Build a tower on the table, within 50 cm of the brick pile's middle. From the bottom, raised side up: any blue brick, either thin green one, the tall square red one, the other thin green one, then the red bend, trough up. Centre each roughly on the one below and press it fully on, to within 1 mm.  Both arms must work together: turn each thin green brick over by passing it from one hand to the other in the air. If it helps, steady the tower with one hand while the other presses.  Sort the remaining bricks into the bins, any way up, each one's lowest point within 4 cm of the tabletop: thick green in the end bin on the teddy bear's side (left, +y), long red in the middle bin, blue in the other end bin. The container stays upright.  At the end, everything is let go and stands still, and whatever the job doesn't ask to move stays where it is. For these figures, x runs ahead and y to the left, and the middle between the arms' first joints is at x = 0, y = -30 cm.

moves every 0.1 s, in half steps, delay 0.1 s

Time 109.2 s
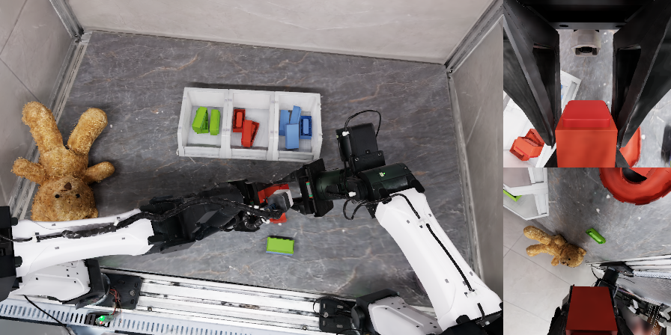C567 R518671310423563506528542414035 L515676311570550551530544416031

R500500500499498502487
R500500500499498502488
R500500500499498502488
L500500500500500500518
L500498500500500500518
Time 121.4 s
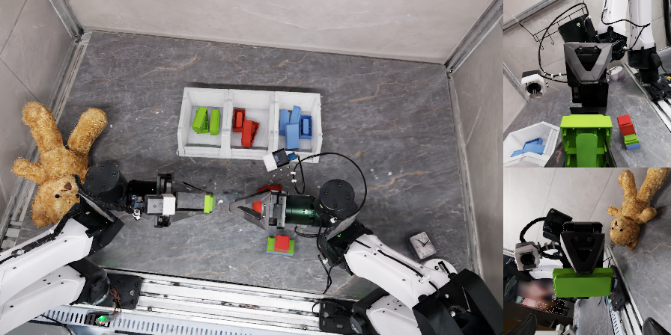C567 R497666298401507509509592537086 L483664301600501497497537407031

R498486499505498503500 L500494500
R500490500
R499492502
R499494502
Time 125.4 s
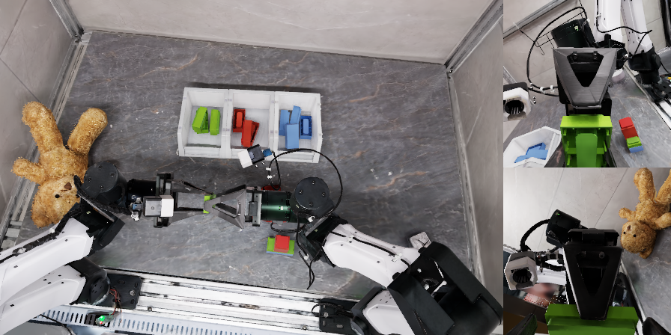C567 R485664299400502506504591541079 L483663300600500496497540408031

R500502500500502496479
R500502500500502496488
R500502500499502497488
R502504501499502497488
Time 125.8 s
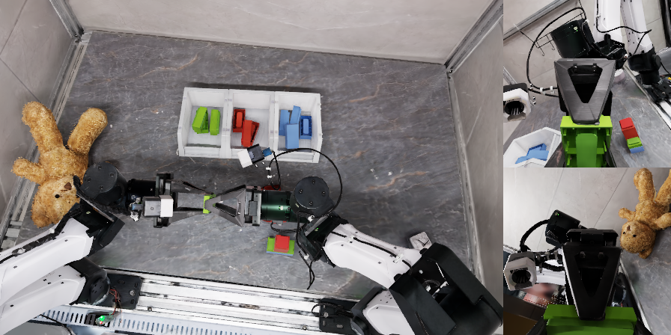C567 R485663299400503506505591541063 L483662300600499496497540409031

R502504501 L500504500499500502518
R502504501 L499504502499500502518
R511502502 L487504502499500502514
R519494500 L476502505
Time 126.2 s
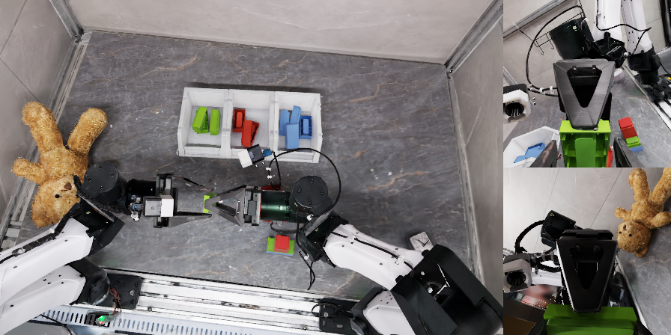C567 R485665299400505507508592539063 L483663300600500496497539408047

R533492496 L457500502
R546496492 L441504498
R572516484485508482490 L455508490
R589532476464518463490 L477510484499510502500
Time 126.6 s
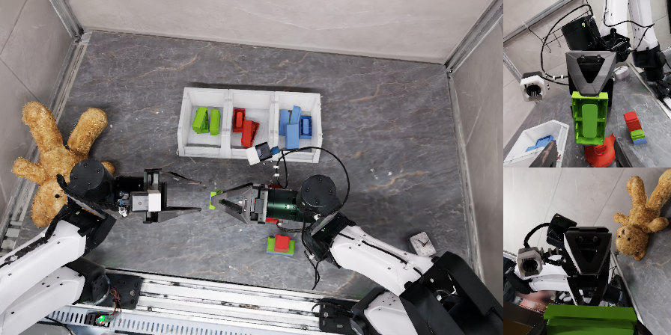C567 R490663300401505511509591539063 L477661303600499501501541409048

R595548468449526437490 L494512483496510502500
R593578469433534416490 L496510486496506502500
R585612474425536395490 L496508491
R592634466421538379490 L498508492
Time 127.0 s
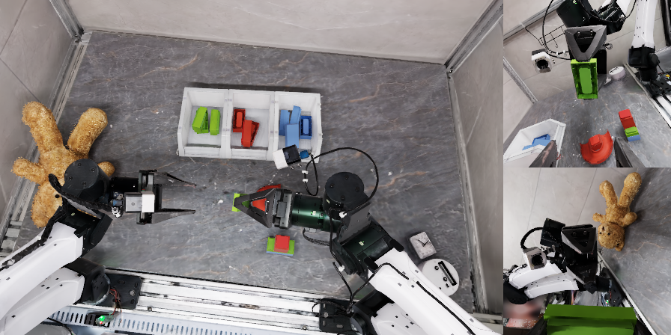C567 R501659298406527521532592525063 L475662302600500498498539408048

R603638456428532367490 L499508495
R607636449434524361490 L498506496
R612640448444514360490 L498504499
R615636447451508362490
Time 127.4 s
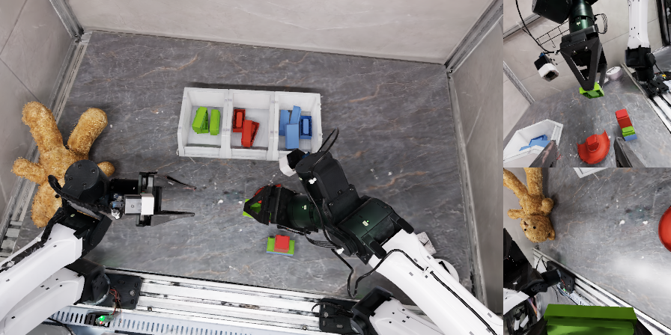C567 R508670296440578518579562493063 L475663301600500496497539408048

R605618455464500381490
R590596465473496400490
R564572478485500435490
R538556483492502463490
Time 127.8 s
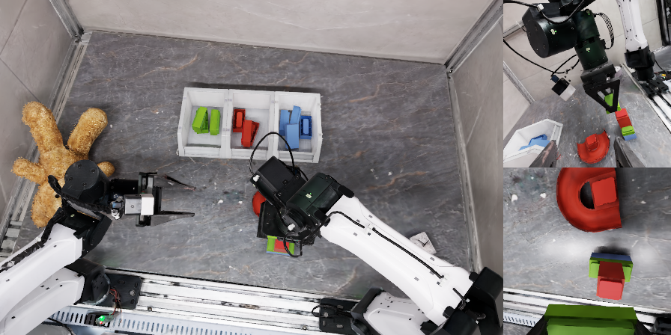C567 R517688291493600501599507488063 L475663301600500496497539408048

R519544488496504484490
R513544487494506490490
R508540491495506492490
R504534493496506495490
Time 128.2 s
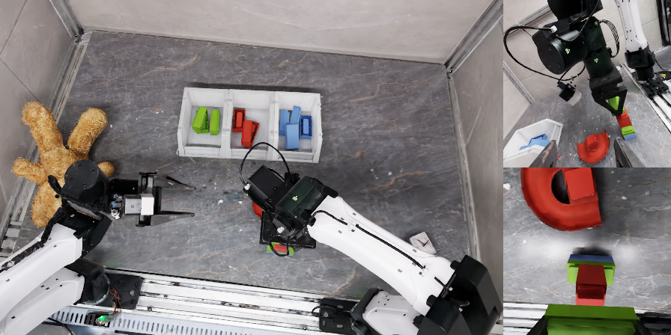C567 R519693290502600501600498490063 L475663301600500497497539408048

R503528495496506495490
R504524493495508497490
R504522493493508496490
R507522492493508496490
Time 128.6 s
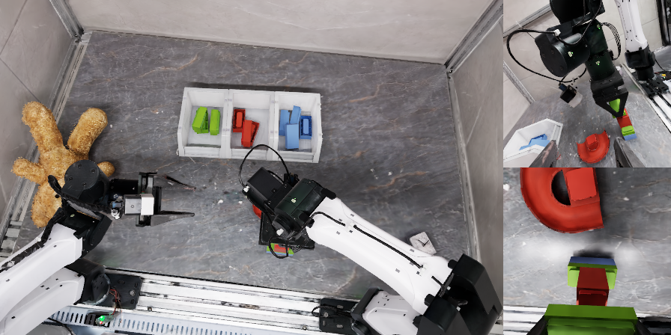C567 R519694290502600502600498490063 L475663301600500497497539408048

R507522492494506494490
R507518492493506496490
R503510495497504498490
R501504498
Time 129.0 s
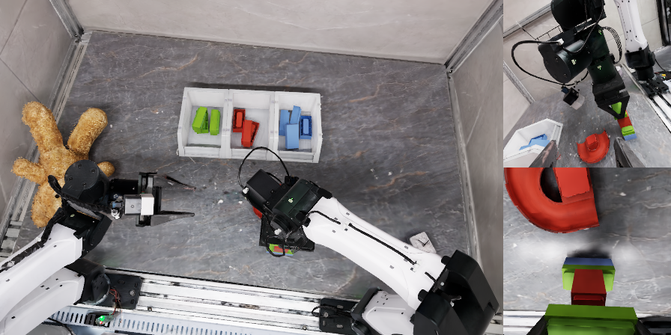C567 R520696289505600499599495488063 L475663301600500497497539408048

hold
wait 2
R498502496498500503490
R494506494497500505490
R494506494497500505490
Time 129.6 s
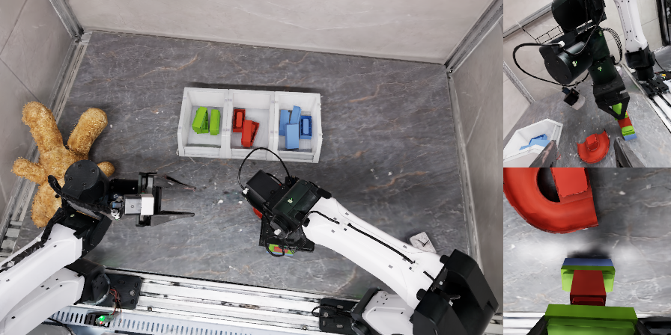C567 R520697289504600499599495487063 L475663301600500497497539408048

R492504498
R494502499
R496502500
hold
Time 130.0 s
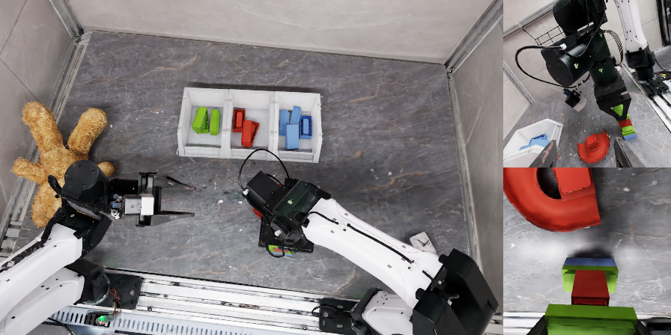C567 R519698289503600498599497487063 L475663301600500497497539408048

hold
hold
hold
R500500500
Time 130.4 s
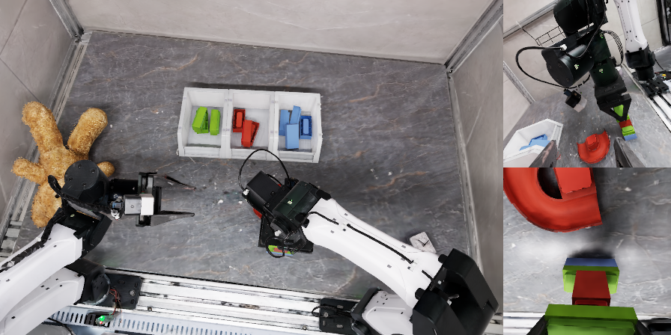C567 R519698289503600498599497487063 L475663301600500497497539408048

R502502504
R502502504
hold
R500500500
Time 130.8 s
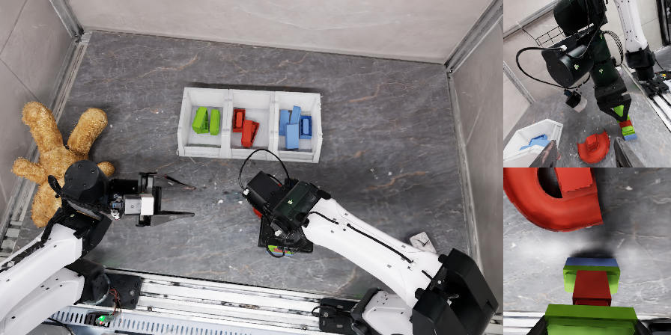C567 R519698289502600498599497487063 L475663301600500497497539408048

R499500497
R499502497
hold
R500504500
hold
R498504499
